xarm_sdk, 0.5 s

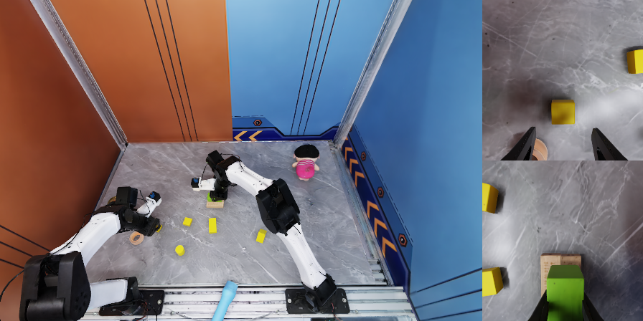R 387 56 51, 3 36 -93, 100 -3 2, 29. L 258 294 60, 31 -14 -94, -41 -91 0, 57. Camera -129 -65 899, 65 0 -76, -1 -100 -1
right.set_servo_cartesian([386.8, 56.1, 50.5, 178.6, -21.0, 88.6])
right.set_gripper_position(267)
left.set_servo_cartesian([257.7, 293.9, 59.8, -179.8, -19.9, -24.3])
left.set_gripper_position(525)

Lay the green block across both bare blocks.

right.set_servo_cartesian([383.3, 56.8, 39.9, 179.6, -20.0, 88.1])
right.set_gripper_position(209)
left.set_servo_cartesian([259.4, 293.6, 53.3, -179.8, -19.7, -23.5])
left.set_gripper_position(521)
